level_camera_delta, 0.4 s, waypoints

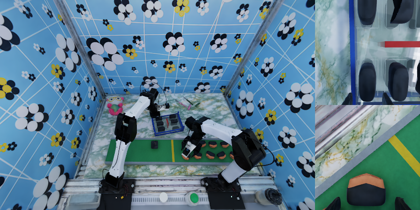R 182 818 284, -31 87 -38, -77 1 64, 66. L -7 804 552, 32 95 4, 20 -2 -98, 38. Camera 893, -1 77 63, 100 1 0

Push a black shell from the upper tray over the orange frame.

R501518497499500500501 L503518500501502500501
